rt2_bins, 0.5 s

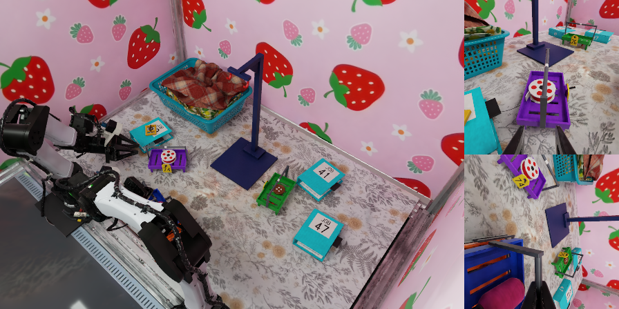R 113 29 191, 79 15 -60, 62 -18 77, 6. L 236 273 87, 68 -70 -21, -71 -70 1, 30. Camera -173 -534 1025, 49 43 -76, 65 -76 -1

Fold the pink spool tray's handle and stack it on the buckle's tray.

0 128 128 120 128 129 128 255 128 128 128 128 128 128 175
